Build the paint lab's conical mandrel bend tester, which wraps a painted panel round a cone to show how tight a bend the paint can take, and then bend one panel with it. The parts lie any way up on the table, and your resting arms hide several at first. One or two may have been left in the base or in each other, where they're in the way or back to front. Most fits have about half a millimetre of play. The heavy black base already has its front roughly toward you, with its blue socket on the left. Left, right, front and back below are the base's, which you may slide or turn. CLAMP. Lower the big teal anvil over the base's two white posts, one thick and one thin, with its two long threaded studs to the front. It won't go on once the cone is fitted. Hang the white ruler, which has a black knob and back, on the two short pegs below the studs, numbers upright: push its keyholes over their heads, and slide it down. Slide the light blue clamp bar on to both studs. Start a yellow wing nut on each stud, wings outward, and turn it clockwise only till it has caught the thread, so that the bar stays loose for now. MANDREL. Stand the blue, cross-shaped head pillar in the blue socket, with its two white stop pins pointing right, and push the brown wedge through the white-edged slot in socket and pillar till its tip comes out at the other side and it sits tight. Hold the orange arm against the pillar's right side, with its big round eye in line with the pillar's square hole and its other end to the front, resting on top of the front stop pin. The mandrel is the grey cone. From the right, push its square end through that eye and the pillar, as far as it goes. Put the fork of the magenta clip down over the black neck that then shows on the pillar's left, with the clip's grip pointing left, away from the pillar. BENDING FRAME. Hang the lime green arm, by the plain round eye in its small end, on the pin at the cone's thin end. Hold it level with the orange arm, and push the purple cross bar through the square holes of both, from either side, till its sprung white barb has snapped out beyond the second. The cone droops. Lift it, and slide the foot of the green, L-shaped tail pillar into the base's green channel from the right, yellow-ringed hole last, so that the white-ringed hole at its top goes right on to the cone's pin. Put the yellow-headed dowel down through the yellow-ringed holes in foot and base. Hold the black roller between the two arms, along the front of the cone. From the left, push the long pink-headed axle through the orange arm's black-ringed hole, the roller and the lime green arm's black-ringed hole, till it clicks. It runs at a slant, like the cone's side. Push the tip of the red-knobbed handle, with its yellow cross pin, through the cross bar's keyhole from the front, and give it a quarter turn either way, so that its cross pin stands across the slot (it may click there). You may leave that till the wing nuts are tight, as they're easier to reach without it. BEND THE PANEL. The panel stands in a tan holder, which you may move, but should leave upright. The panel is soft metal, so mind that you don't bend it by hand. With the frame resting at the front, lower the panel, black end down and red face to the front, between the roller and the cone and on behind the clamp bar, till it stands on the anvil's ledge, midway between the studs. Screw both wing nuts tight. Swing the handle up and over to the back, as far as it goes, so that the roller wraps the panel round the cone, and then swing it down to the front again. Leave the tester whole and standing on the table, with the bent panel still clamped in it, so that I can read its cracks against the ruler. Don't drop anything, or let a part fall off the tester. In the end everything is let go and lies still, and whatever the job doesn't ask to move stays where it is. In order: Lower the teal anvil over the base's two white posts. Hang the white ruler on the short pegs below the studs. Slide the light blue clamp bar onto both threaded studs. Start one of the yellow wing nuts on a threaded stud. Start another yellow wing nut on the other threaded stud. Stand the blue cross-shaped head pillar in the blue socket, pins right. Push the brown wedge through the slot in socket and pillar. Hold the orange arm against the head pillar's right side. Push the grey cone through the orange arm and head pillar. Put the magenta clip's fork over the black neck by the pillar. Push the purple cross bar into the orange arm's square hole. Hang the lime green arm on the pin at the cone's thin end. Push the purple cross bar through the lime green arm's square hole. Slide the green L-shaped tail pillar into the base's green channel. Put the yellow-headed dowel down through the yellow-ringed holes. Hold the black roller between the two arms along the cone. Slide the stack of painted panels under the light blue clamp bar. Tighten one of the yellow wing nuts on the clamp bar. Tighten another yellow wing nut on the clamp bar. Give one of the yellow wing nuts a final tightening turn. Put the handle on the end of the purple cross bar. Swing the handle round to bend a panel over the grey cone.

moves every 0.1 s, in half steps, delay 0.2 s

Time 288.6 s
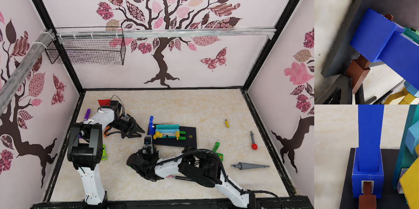C551 R491717364512527596599498488013 L478703370576565496560433543023

R502502524
R502502524
R502502524
R503502523
R503502523
R503504523
R503502523
R503502523
R503502523
R503502518
R502502513499500502490
R500500519
R499498525501500503490
R499498525
R500500531500502504490
R502502534
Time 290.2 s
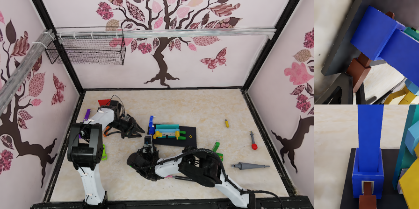C551 R490717364512527596599498488013 L478703370576565496560433543023

R504502535
R504502533
R505502531
R504504528
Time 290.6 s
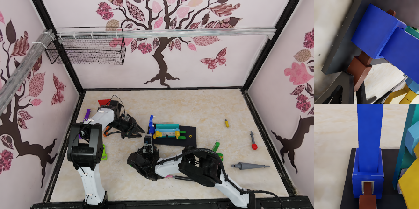C551 R490717365512527596599499488013 L478703370576565496560433543023

R504504528
R504504528
R504504528
R504504528
R504502528
R504502528
R504504528
R504504528
R504504528
R504504528
R504502521
R502502515
R501502510500502500490
R502502504
R502502501500500500490
R502502501500500500514
R502502501500500500511
R502502501500500500509
hold
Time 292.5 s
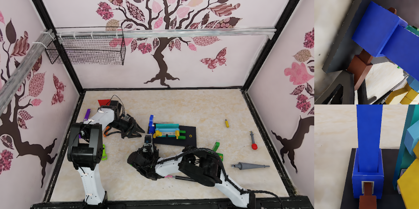C551 R491717365512527596599499488019 L478703370576565496560433543023

R495502492
R494502494
R496502495
R498502496
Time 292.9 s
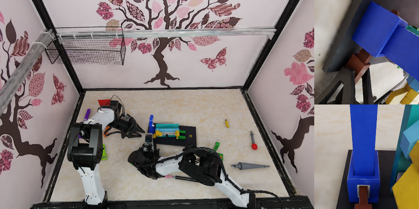C551 R491717366513527595599499487024 L478703370576565496560433543023

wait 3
R498498487 L472496511501492498500
R497494475 L444492522499482497500
R498494476 L448492520499484497500
R498486473501502503500 L447492522501484498500
R500476474502504504500 L456490518504488498500
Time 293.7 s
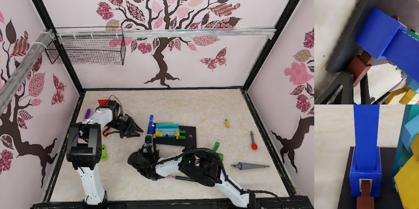C551 R491717364511527595599499488024 L474703371577564499557432546023

R509472463500512512482 L471490513504492498500
R516468454498516518482 L480492509
R516468465500516516493 L492492505
R504472474496514507500 L498492503
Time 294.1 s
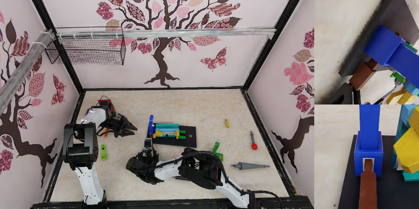C551 R490718359511530595599501489007 L467703374577564504553432551023

R491478485493510500500 L498494503
R486482489491508495500 L496494502
R501504494493506489500 L496494502
R517528499493506484500 L496494502
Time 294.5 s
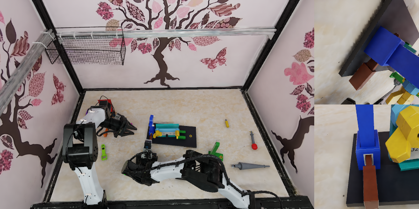C551 R488713355512534593598508484002 L467703374577563505553432550023

R526542507494506482500 L498496503
R523542512495506485500 L498496503
R515530509496504488500 L498496503
R514522516497504489500 L501496503
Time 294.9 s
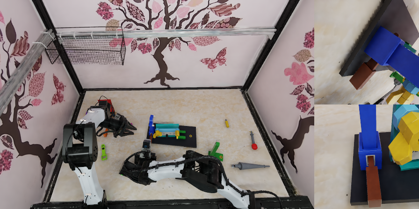C551 R488713354514535592598506482002 L467703374577563505553432550023

R511518521499502490500 L501496503
R508518521499502490500 L501496503
R507518519500502493500 L501496503
R507520511499500490500 L501496503
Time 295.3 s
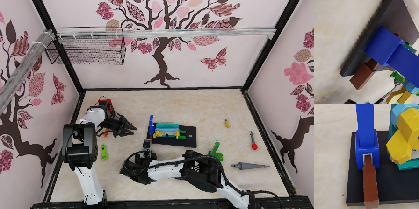C551 R488714355515535592598505482002 L467703374577563505553432550023

R507522507499500490500 L501496503
R510522506497500489500 L501496503
R513524506497502489500
R513522506496502491500
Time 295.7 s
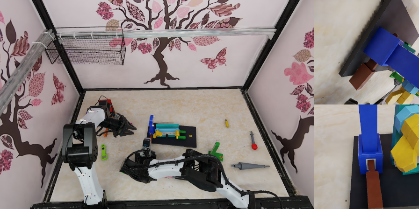C551 R488713356515535593598506482002 L467703374577563505553431550023

R510518504498502492500
R506508501
hold
R498496499
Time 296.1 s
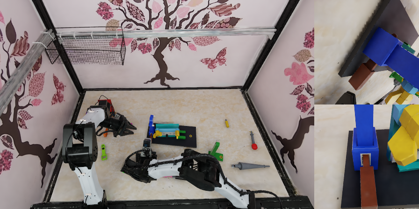C551 R489716357517536592598501481002 L467702374577563505553431550023

R498494499
R497494501
R497494501
R496494500
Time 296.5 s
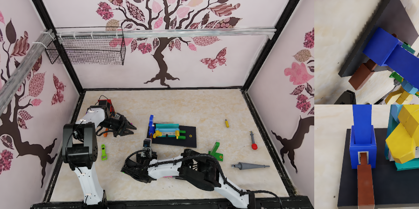C551 R490717356517536592598500481002 L467702374577563505553431550023

R496494500
R497494501
R497496501
R497496501
R497496501
R496496507
R494496513500496500500
R496496518
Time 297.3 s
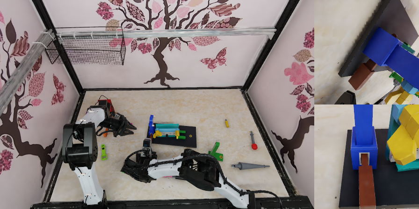C551 R489716357517536592598500481002 L467702374577563505553431550023

R500498523
R505502522
R507504519
R508506517498500499500
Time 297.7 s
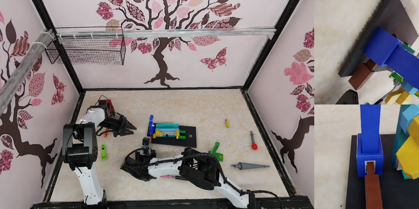C551 R488715359517535592598501482002 L467702374577563505553431550023

R508506517
R511506521
R513508524
R515510521
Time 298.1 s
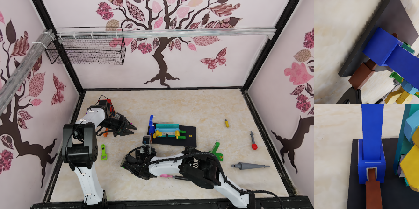C551 R488715361516534593598501482002 L467702374577563505553431550023

R515510518
R517512515
R516512512
R514512508
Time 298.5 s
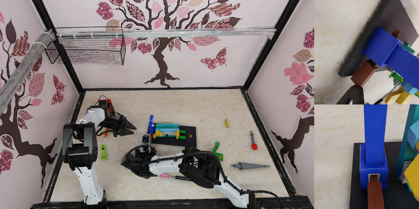C551 R488715362516534593598502482002 L467702374577563505553431550023

R510512504
R510512504
R510508504
R507504504
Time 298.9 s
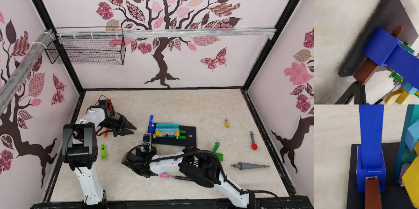C551 R489715363516534593598502482002 L467702374577563505553431550023

R501494503
R499490502
R499490502
R499490502
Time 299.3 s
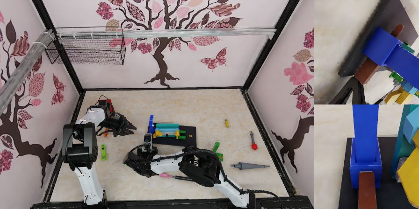C551 R490717363517536592598500482002 L467702374577563505553431550023

R499490502
R499490502
R499490502
R499492502
R499492502
R497490477 L492504498507502507500
R497488451498500499500 L485508493513506513500
R493480439493494500500 L480512495519508519500
R486470435489488503500 L475522492520508521500
R493460439483478497540 L469532490519508523500
R509468447478472486540 L465538493519508526500
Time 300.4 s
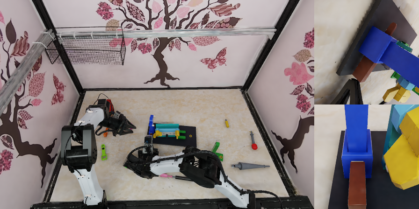C551 R492718361518537591598496482002 L466700374576564508555430545023

R530478450471466478537 L460536497521508527500
R537484450469460474518 L456534499523508528500
R546486448469456474509 L454532498523510528500
R547486446470454477500 L454532498523510531500
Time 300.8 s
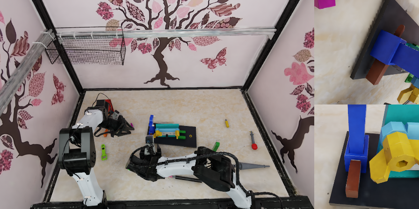C551 R495708353510545589599491494053 L463701373570570512563431535023

R547490454470454477500 L454532498523510531537
R548494459471452478500 L454532498523508531537
R548498464469452479500 L452530499522508530520
R551502466469452479500 L451530500521508531500
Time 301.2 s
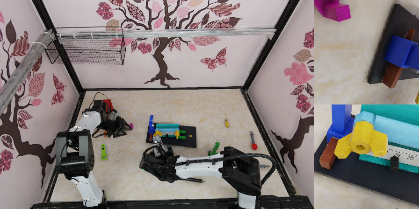C551 R506703347500556583597479514058 L459702373563576517572435525050

R550502465467452477500 L450530502522508532500
R553508460466450475500 L451530500522508532500
R557514453466446475500 L450528502521508534500
R562518449466444475500 L449526504521508534500
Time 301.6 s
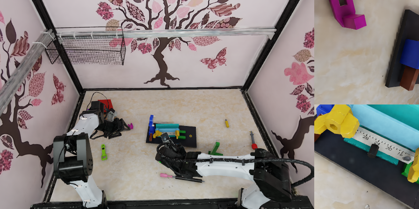C551 R518698345491566574590474534058 L454702373555580523579441516060

R567520447465444474500 L446524504521508534500
R566518449465444474500 L445524502519508535500
R568518450464446471500 L445524502519508535500
R571520449464446471500 L447522503519508535500
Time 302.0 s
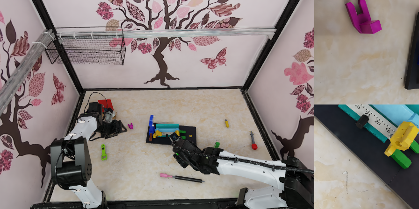C551 R531695342485576563578471555058 L449702372547583529586449507060

R547524454470456477500 L457524502514506527500
R546520451469458479500 L456522503513504529500
R550514449468456480500 L454520502515504530500
R543508456472464485500 L457520502512504526500
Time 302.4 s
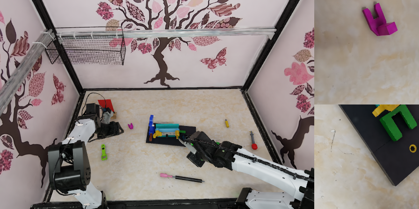C551 R543694340485585550564470571058 L445702372539586534591459500060

R547498458473464486500 L454518502514504527500
R549494457473462483500 L453518504513504529500
R546494463475464487500 L457520502511504528500
R553494462474464482500 L456516503511504528500
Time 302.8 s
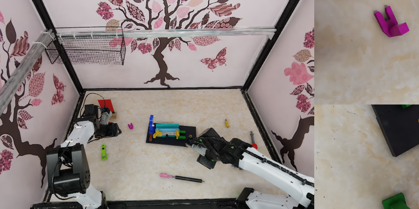C551 R554694336489592539552472581058 L442702372532587538594467495060

R558494463473464479500 L453516504513502529500
R558494467473466479500 L454516502511502528500
R561494462470466480500 L452514501512502531500
R564492457465462481500 L451512503512502531500
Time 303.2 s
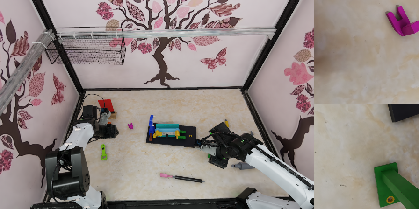C551 R566692334496595529540475588058 L438702371526588541597476491060

R552494457467466485500 L454512502511502528500
R554498461463462487500 L455514501509500527500
R561504465459458487500 L455516501509500527500
R550506472461464490500 L460516501507500523500
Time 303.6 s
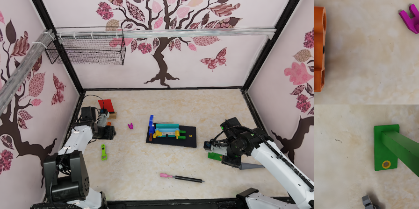C551 R578689331504598520529480594058 L435702371519588545598485488060

R546516486466462491500 L463518503506498520500
R550524498467462492500 L465520504505498519500
R563530508469464490500 L467524501503498518500
R566536515471466489500 L467522504504498516500
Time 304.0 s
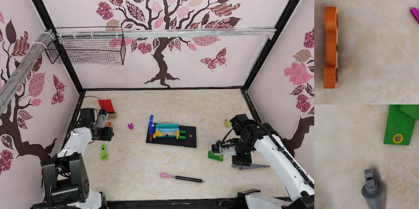C551 R588690330510599507516491598058 L432702370514587546599491487060

R560538520475466492500 L470518507507496516500
R553538521479470492500 L470514510508496514500
R544536520483474494500 L472512511506496513500
R523524512488480497500 L475510510506496513500
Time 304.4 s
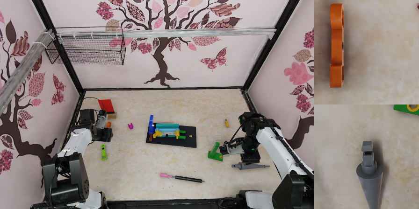C551 R600695332517599496506503600058 L431703370511588547599494487060

R516526505487486502500 L479514511504498512500
R512528500488492504500 L483516513505498510500
R512532496485496505500 L484518514505498510500
R507532493485496505500 L486520515505500510500
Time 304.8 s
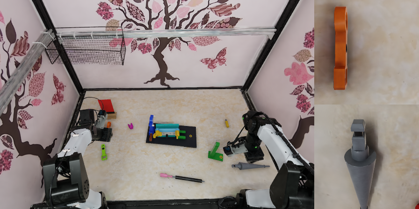C551 R606698335520598495500505600058 L430703370510587548599496487060

R498534487487496506500 L486524512503498511500
R493536484487496506500 L485528509501498510500
R491538480486496508500 L483532508499498509500
R490538482487496506500 L483534508498496508500
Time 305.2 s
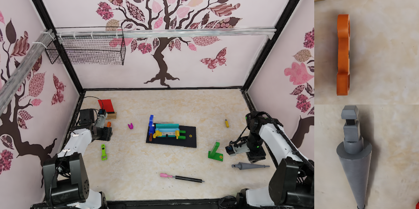C551 R609700336521598495501505600058 L430702372510586551599497486060

R490534482487496506500 L484536507498496508500
R487530483487496506500 L486534508498498508500
R486524484487496506500 L484530507499496509500
R486522484486498508500 L485530505499496509500
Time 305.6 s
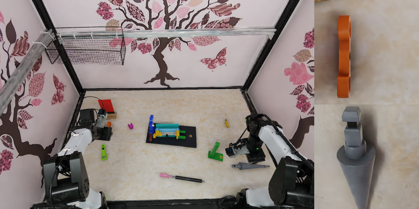C551 R610702335521598494501506600058 L430703372510586550599497487060

R486520484486498508500 L485528505498496508500
R485520482486498508500 L485528502498496508500
R486516484489498507500 L486524503499498506500
R488510486491498506500 L490514501
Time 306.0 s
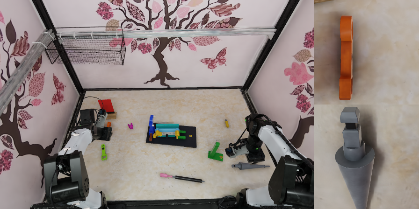C551 R610704335521597493501507600058 L429704373508586550599498487060

R491504492495498504500 L495504504
R493502493 L498500503
R494500494
R496500495
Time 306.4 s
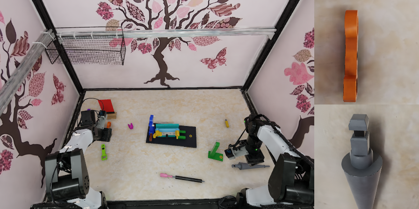C551 R609705334520598490500510599058 L428707373506586550599500488060

hold
hold
hold
hold
